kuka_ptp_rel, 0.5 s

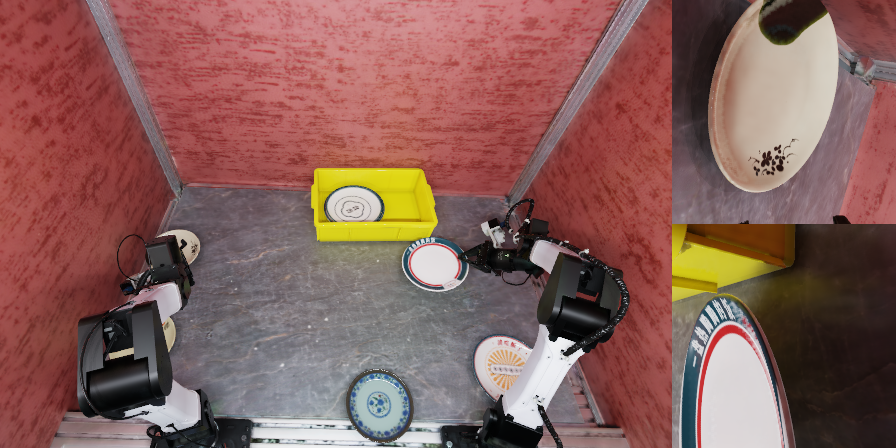R joints -20 120 80 -34 -52 -5, 443 -325 71, 42 68 -61, 7 -69 -72, 6. L joints 18 88 40 10 -9 -98, 378 454 94, 68 39 -62, 53 31 79, 31. Camera -114 56 883, 63 -2 -78, 2 -100 4

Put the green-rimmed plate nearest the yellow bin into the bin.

R: PTP_REL {A1 4.82, A2 -1.05, A3 9.63, A4 -7.96, A5 -7.18, A6 -0.74}
R: GRIP(0.0)
L: GRIP(30.3)
